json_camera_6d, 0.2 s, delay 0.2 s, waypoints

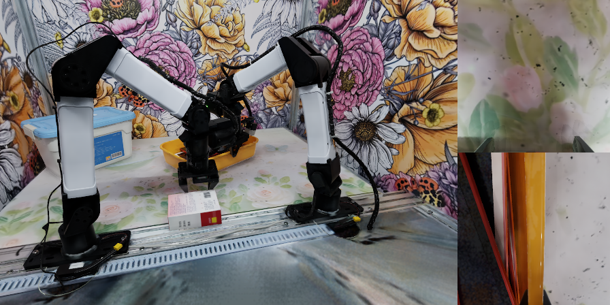R 17 2 896, 4 81 59, 68 41 -61, 8. L -89 114 719, -5 84 55, 97 -8 21, 61. Camera 411, 0 -92 -39
{"right": {"position": [0.017, 0.002, 0.896], "rotation": [0.729, -0.427, 0.535, 0.683, 0.407, -0.607], "gripper": 0.008}, "left": {"position": [-0.089, 0.114, 0.719], "rotation": [-0.224, -0.542, 0.810, 0.973, -0.081, 0.215], "gripper": 0.061}}

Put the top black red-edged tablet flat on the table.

{"right": {"position": [0.019, -0.005, 0.886], "rotation": [0.761, -0.403, 0.508, 0.646, 0.399, -0.651], "gripper": 0.040}, "left": {"position": [-0.121, 0.018, 0.712], "rotation": [-0.421, -0.543, 0.726, 0.901, -0.163, 0.401], "gripper": 0.060}}
